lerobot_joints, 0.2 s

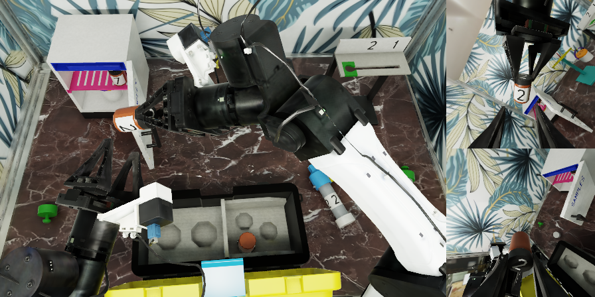R joints 47 104 128 -54 -30 49, 266 99 421, 14 90 -42, 35 -44 -83, 35. L joints -70 40 43 13 -57 73, 213 142 402, 97 -22 13, 0 -51 -86, 46. Camera -3 -2 843, 45 0 -89, -1 -100 0
{"right_j1.pos": 47.2, "right_j2.pos": 103.7, "right_j3.pos": 128.1, "right_j4.pos": -53.6, "right_j5.pos": -29.6, "right_j6.pos": 49.0, "right_grip.pos": 37, "left_j1.pos": -70.4, "left_j2.pos": 40.4, "left_j3.pos": 43.2, "left_j4.pos": 13.0, "left_j5.pos": -57.1, "left_j6.pos": 73.4, "left_grip.pos": 49}

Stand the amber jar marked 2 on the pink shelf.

{"right_j1.pos": 47.2, "right_j2.pos": 104.1, "right_j3.pos": 128.4, "right_j4.pos": -53.8, "right_j5.pos": -29.5, "right_j6.pos": 48.7, "right_grip.pos": 30, "left_j1.pos": -68.7, "left_j2.pos": 42.3, "left_j3.pos": 44.4, "left_j4.pos": 13.1, "left_j5.pos": -56.7, "left_j6.pos": 73.4, "left_grip.pos": 57}
